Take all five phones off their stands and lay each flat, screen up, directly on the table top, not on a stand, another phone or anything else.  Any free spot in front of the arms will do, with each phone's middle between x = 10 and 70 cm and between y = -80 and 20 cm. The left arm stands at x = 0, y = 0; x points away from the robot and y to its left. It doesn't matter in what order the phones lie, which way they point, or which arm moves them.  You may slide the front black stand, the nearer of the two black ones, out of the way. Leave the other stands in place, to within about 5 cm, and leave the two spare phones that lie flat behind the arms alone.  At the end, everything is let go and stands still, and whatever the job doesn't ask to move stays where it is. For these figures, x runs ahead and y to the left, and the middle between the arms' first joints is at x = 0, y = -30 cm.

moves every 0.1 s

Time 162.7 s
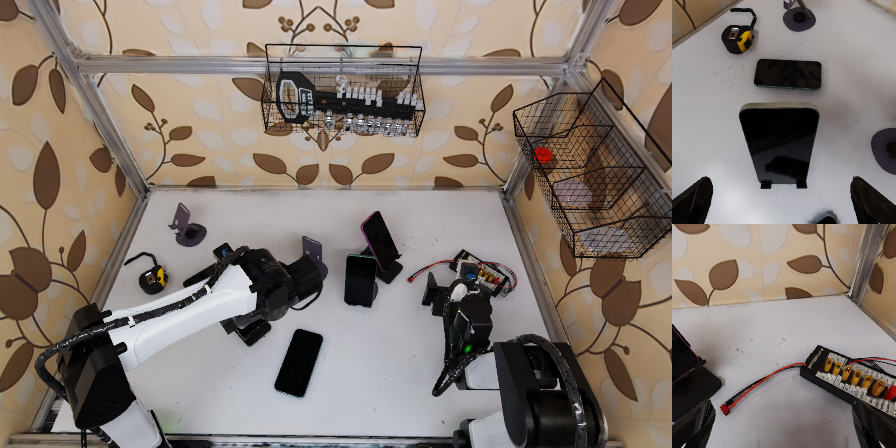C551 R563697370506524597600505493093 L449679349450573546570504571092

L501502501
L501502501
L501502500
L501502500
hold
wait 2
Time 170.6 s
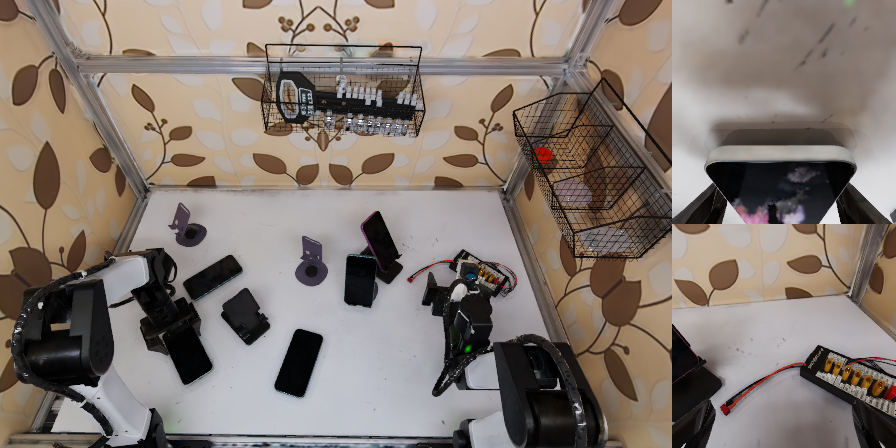C551 R563697370506524597600505493093 L409719340511597477581505558071

hold
hold
R491492495498500500500 L500499499500500501524
R482485489496501500500 L500499499500500501524
R469473481493501500500 L499498500500500501518
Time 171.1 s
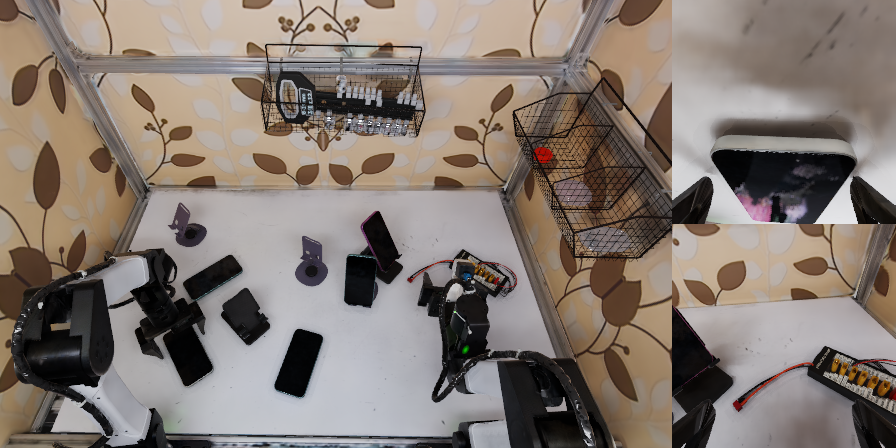C551 R558693368503523597600505496093 L409719339511596476581506558092

R465469477489504500500 L499498501
R463478475483506499500 L499485502
R464491473478509498500 L499473503
R463508475474510495500 L499453505
R462514477474512494500 L498437508504500500500
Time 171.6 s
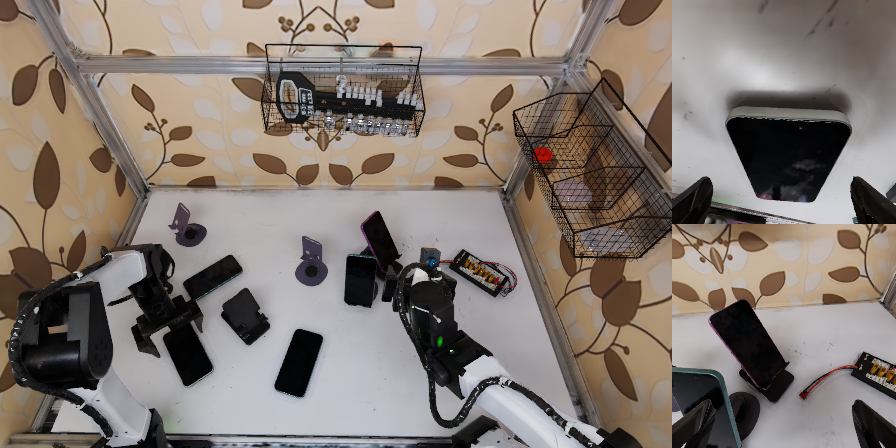C551 R534677362498533594600507500093 L409712339511596474581506559092

R462517484477512493500 L499449505504500500500
R461519489480513493500 L500469499
R464521494483512494500 L501488494
R465521498486511495500 L500494498
R477517499491510496500 L500495502
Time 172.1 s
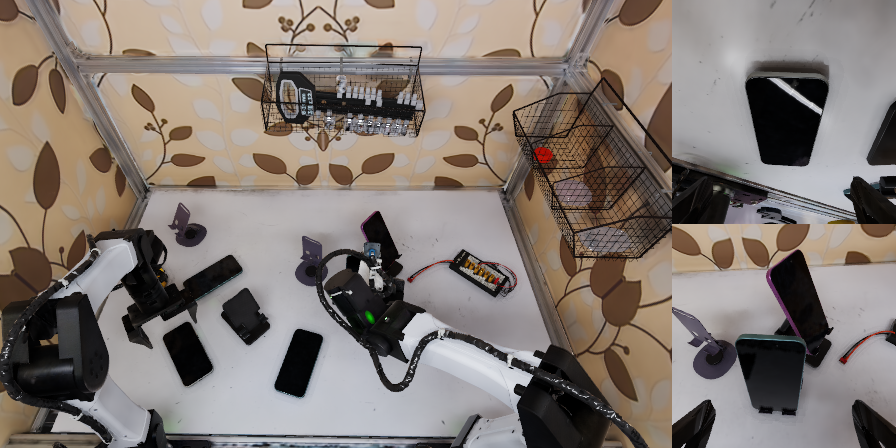C551 R511683360504554584600502494093 L409702338511596474581506559092

R485513499494509496500 L500496505
R498506497497507497500 L499496506503501500500
R505501498499506497500 L499496506503501501500
R509499498500505497500 L499497504
R509498499500504496500 L500499502
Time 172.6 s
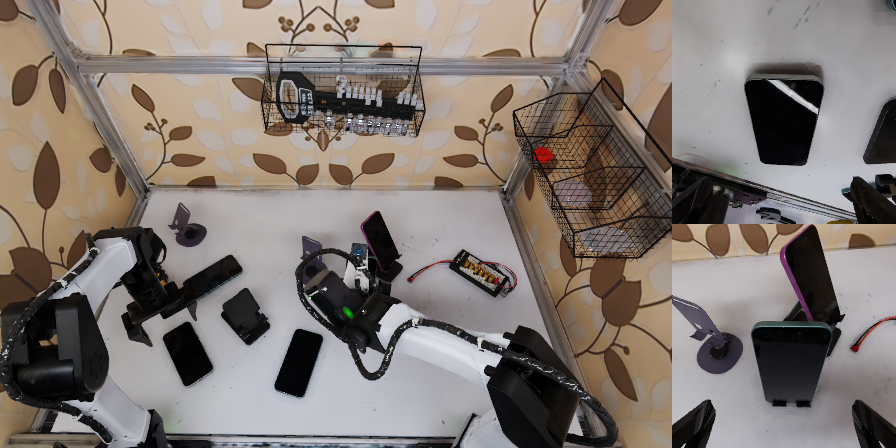C551 R507686360507558581599502490093 L409701340511596476581506559092

R508497499501503496500
R507497499501503496500
R506498499501503496500
R504498500500502497500
R502500500
